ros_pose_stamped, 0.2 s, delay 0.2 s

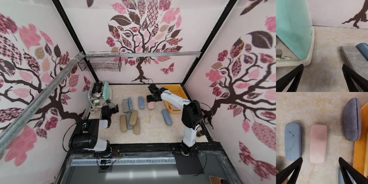R 415 -101 109, 39 2 -92, 8 -100 2, 92. L 375 317 71, 90 1 -43, 3 -100 4, 94. Camera -57 60 801, 64 -1 -77, -2 -100 -1
right_pose: {position: {x: 0.4149, y: -0.1009, z: 0.1088}, orientation: {x: 0.979, y: 0.043, z: 0.199, w: 0.000}}
right_gripper: {position: 0.0924}
left_pose: {position: {x: 0.3753, y: 0.3165, z: 0.0711}, orientation: {x: 0.846, y: 0.024, z: 0.532, w: 0.007}}
left_gripper: {position: 0.0938}

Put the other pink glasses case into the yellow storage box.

right_pose: {position: {x: 0.4185, y: -0.0914, z: 0.1147}, orientation: {x: 0.975, y: 0.049, z: 0.215, w: -0.012}}
right_gripper: {position: 0.0931}
left_pose: {position: {x: 0.3754, y: 0.3166, z: 0.0713}, orientation: {x: 0.846, y: 0.024, z: 0.532, w: 0.007}}
